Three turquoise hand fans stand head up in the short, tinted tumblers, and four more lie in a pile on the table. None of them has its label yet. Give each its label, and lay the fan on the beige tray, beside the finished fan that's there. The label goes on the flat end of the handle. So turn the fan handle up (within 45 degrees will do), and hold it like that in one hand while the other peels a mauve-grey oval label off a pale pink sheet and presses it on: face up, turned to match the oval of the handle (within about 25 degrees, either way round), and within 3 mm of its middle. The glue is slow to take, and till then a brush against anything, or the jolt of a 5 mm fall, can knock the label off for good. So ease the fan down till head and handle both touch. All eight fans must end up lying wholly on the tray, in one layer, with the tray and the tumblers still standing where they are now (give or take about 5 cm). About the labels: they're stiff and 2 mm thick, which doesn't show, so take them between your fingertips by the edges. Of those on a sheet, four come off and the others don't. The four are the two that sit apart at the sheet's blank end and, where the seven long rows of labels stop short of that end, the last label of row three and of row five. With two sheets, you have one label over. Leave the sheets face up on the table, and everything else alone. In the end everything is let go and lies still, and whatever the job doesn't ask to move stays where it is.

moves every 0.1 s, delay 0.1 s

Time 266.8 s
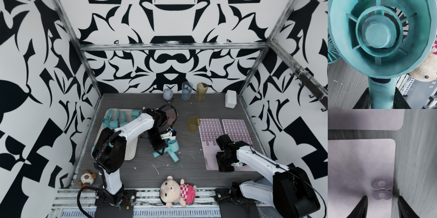C551 R582719318501600500501500400041 L498697330526588461544453423031

R502505498 L511482494486476505490
R502503500 L511482493485476505490
R502503500 L511481494485477505490
R502504499499500500500 L511481494485477505490
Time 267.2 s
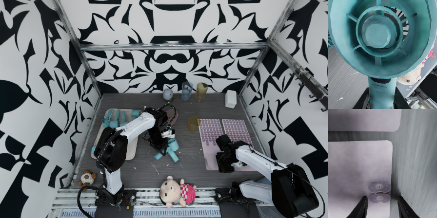C551 R583720318502600498501498400041 L500695327530584455563447444031

R502504500 L511481494485477506490
R502504499499501499495 L511482494485477506490
R502503499499501499495 L511482494484477506490
R502503499499501499494 L510482495484477506490
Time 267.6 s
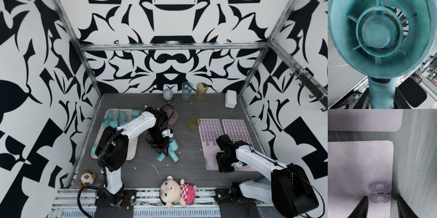C551 R583720318501600499501499400038 L503692325535579450577445468031

R502503497 L510482496484478506490
R502503497498500499495 L510482497484478506490
R502503496 L510482498484478506490
R502503495497500499495 L509483498483477506490
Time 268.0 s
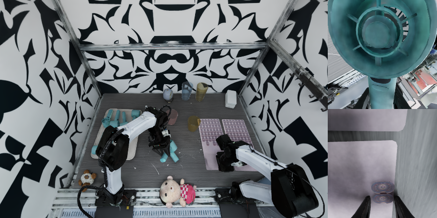C551 R583720319501600500501500400032 L505690323541573446585448495031

R502503494497500499500 L509483499483477507490
R502503494497500499494 L508485499483478507490
R502503494497500499495 L507486499482478507490
R502503493496500499493 L506487500482478507490
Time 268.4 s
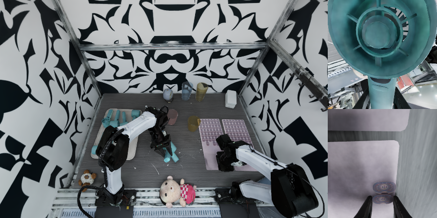C551 R583720319501600500500500400028 L508687321547568444587456521031

R502503493496500499494 L505488500481477507490
R502498493497500499494 L504489502482477508490
R502492494499500499504 L504489504482477507490
R502487493 L505488506483478506490
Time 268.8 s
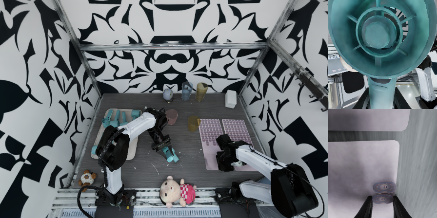C551 R583720319501600500500500400027 L510686320553562442584470545031

R502483492 L504487506485479505490
R501483495 L503487505489483504490
R500482500 L502487504492487502490
R499483502 L501486504495490501490
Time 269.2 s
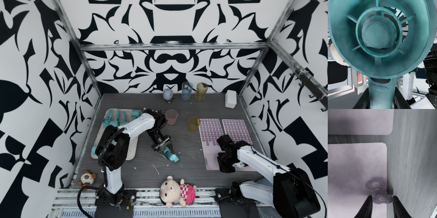C551 R583718316501600497500497400027 L511687321558557442576486563031

R498482503501498500500 L500485504497491500490
R498482503 L498486504497492500490
R498482503 L498486503498492499490
R498485503 L498486503499493499490
